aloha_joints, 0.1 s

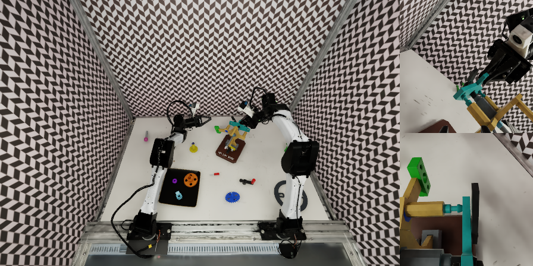R joints 3 123 118 -55 -37 -46, 516 -173 189, 37 61 -70, 85 -52 -1, 8. L joints -13 157 119 65 68 -67, 563 13 170, 11 -98 16, -74 3 67, 24. Camera -120 56 881, 63 1 -78, 0 -100 -2
[-0.228, 2.736, 2.073, 1.128, 1.194, -1.174, 0.26, 0.048, 2.152, 2.066, -0.957, -0.650, -0.802, 0.09]

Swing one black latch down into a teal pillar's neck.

[-0.228, 2.736, 2.073, 1.128, 1.194, -1.174, 0.27, 0.069, 2.115, 2.002, -0.911, -0.628, -0.789, 0.00]
